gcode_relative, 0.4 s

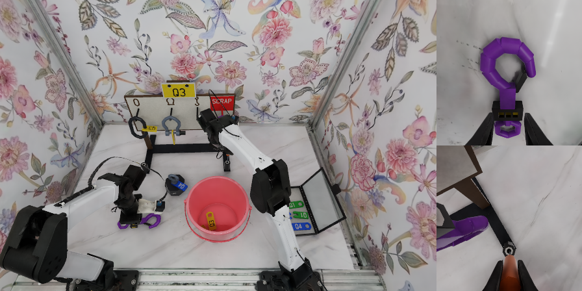R 463 -101 160, 45 -27 -85, -47 -88 3, 17. L 208 243 49, 0 0 -100, -99 -13 0, 36. Camera -130 -55 880, 64 0 -77, 0 -100 1

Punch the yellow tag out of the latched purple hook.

T1 G91 G1 X0.4 Y0.2 Z0.0 A0.0 B0.0 C0.0 S0.0
T2 G91 G1 X0.5 Y0.1 Z9.0 A0.0 B0.0 C0.0 S35.7
